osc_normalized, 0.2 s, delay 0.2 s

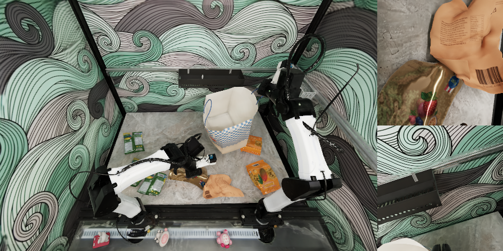R 438 -286 495, 96 -8 -27, -15 -96 -25, 3. L 170 6 182, 13 -45 -88, -99 -16 -6, 30. Camera -153 60 887, 65 0 -76, 0 -100 0

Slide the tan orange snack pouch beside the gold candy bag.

[0.015, -0.028, -0.095, 0.029, 0.079, -0.038, 1.00, 0.011, 0.152, 0.046, 0.005, 0.010, 0.105, 0.36]
